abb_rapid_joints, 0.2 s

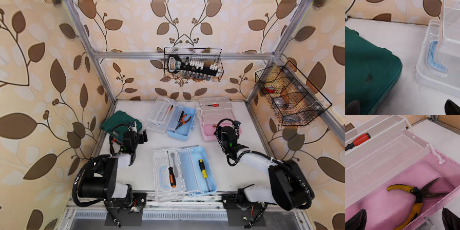R joints 19 78 32 12 30 36, 369 -269 118, 84 -25 -48, -41 -87 -27, 87. L joints -3 81 21 36 -2 -7, 374 292 96, 91 -1 -41, 3 -100 9, 93. Camera -130 60 882, 64 1 -77, 1 -100 0
T_ROB_R: MoveAbsJ [18.7,78.2,32.4,12.1,30.2,36.1], vmax, fine, tool0;
T_ROB_R: g_MoveTo 86.7;
T_ROB_L: MoveAbsJ [-3.1,81.3,20.8,36.0,-2.2,-6.9], vmax, fine, tool0;
T_ROB_L: g_MoveTo 93.0;

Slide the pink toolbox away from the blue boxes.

T_ROB_R: MoveAbsJ [22.1,82.6,44.5,-13.1,35.7,56.2], vmax, fine, tool0;
T_ROB_R: g_MoveTo 68.3;
